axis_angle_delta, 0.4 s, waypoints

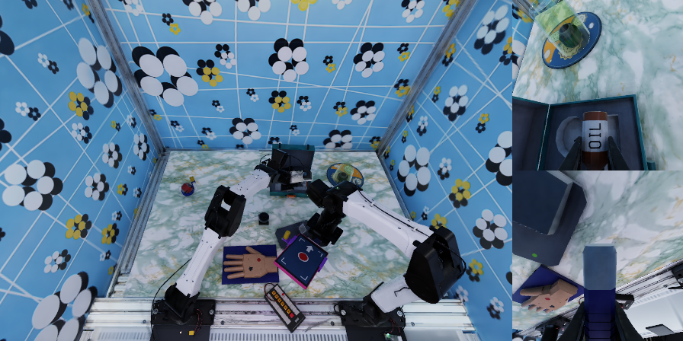R 191 -135 125, -19 15 -97, -66 -75 1, 25. L 491 -123 62, 20 -76 -61, -93 5 -37, 24. Camera -119 67 883, 64 0 -77, 1 -100 0

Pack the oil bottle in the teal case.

right position: 0.0 0.0 0.0; rotation: 0.11 0.98 0.14 0.3; gripper: 0.0
left position: -0.1 0.2 -1.7; rotation: 0.96 0.29 0.02 1.4; gripper: 3.5
